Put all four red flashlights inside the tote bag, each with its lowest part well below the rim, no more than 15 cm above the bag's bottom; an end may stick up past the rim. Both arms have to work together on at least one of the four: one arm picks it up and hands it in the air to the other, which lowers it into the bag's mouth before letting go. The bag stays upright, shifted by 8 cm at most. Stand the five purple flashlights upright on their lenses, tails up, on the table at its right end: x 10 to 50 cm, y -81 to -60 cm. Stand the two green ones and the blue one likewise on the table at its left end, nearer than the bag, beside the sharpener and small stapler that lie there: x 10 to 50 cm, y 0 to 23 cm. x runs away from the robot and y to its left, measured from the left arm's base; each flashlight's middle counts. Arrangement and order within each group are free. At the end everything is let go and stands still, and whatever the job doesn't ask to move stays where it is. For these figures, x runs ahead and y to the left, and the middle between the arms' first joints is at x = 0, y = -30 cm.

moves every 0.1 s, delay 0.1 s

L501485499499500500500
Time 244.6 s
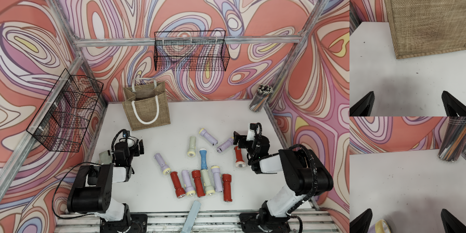C551 R592705385498535594600508500096 L437708372497543590600499503097

L501470499498500500500
L507461497494500499500
L513460496490500498500
L524480485481500496500
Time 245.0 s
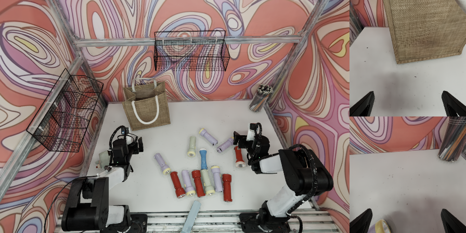C551 R592705385498535594600508500096 L439698372498543590600499503097

L529499474473500495500
L521512474475498496500
L520514472476497497482
L523512470477496497482
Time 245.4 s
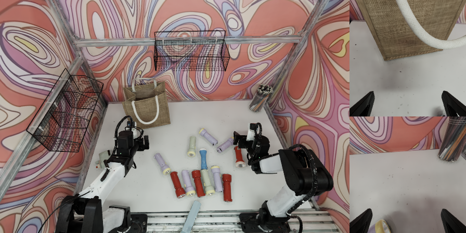C551 R592705385498535594600508500096 L448693368503557582600496499093

L525504473480497497490
L529499473481497497477
L527500472481495497478
L527503471481495497489
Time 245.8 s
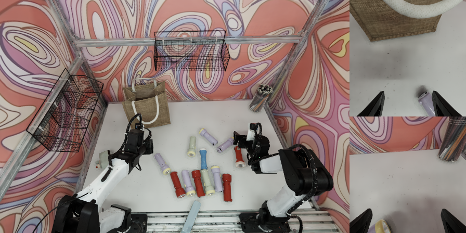C551 R592705385498535594600508500096 L459694360506572569600493498063

L528506471479495498483
L527508470479495498483
L529507470479495498491
L529506469480495498500
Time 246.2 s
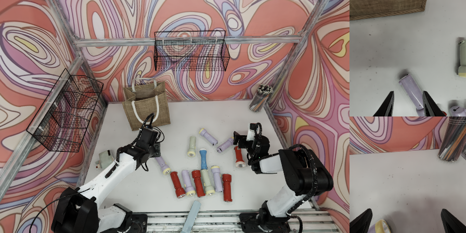C551 R592705385498535594600508500096 L471695353509583554599490499041

L530505469480495498500
L531505469480495498500
L520503476484495499500
L521503476484496499500
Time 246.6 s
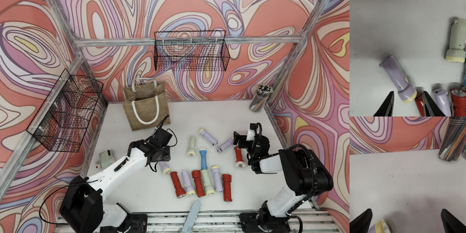C551 R592705385498535594600508500096 L483697345511591539599488501041

L524503474483496498500
L532503472481497498500
L525503476485498498500
L523503475484497499500
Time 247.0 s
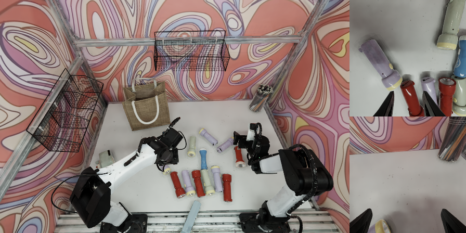C551 R592705385498535594600508500096 L492698339513596526599486503041

L524503473483497499500
L532503471481497498500
L525503475485498499500
L524504474484497499500
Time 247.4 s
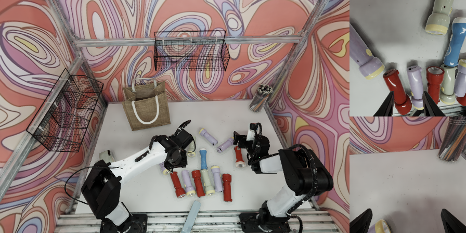C551 R592705385498535594600508500096 L502699333516598513598483505041

L525504473483497499500
L528505474482498499500
L528506473483499499500
L522506476484498500500
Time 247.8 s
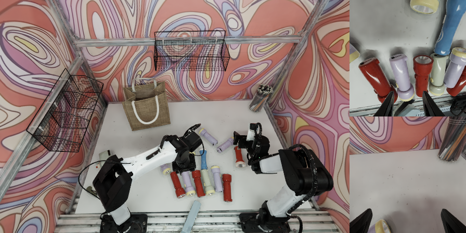C551 R592705385498535594600508500096 L512701327519598500598481507041

L518505479486498500500
L512503483488498501500
L509503486489498501500
L507503487491498502500
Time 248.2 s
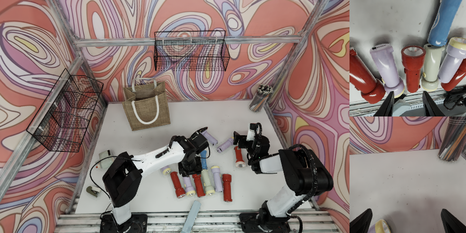C551 R592705385498535594600508500096 L518704322521597490597480509041

L505504489492499502500
L505504489492499502500
L504504490492499502500
L504504492493499502500
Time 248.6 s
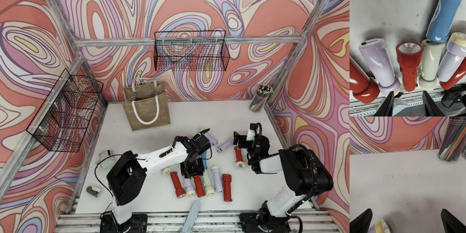C551 R592705385498535594600508500096 L521705321522596485597480511041

L503505492494499502500
L502504493495499502500
L501502495496499502500
L500501496496499502500
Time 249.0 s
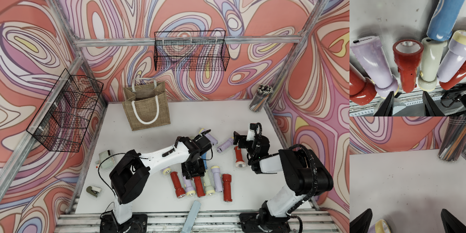C551 R592705385498535594600508500096 L522707320522596482597480511041

L500501496496499502500
L500500496497499502500
L499499496497499502500
L498499496497499502500
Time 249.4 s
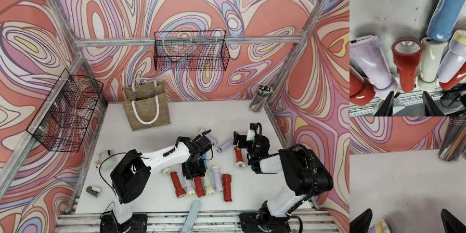C551 R592705385498535594600508500096 L522707319522596482597480512041

L498500496497500502500
L497501497
L498501498
L498500499
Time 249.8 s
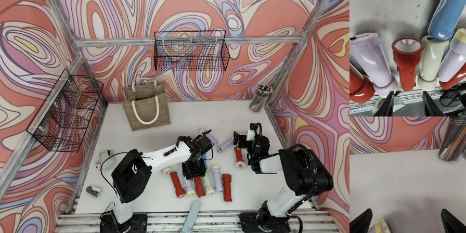C551 R592705385498535594600508500096 L522707319521596479597482513041

hold
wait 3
L503514501
L505529502501502500500
L505530502
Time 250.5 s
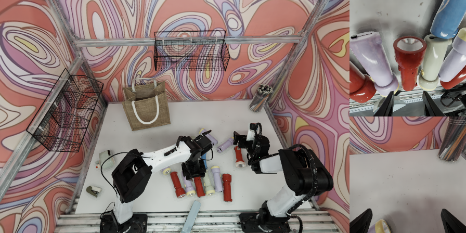C551 R592705385498535594600508500096 L522708319521596479597482513041

L504535500
L505534501
L505528502
L503523501
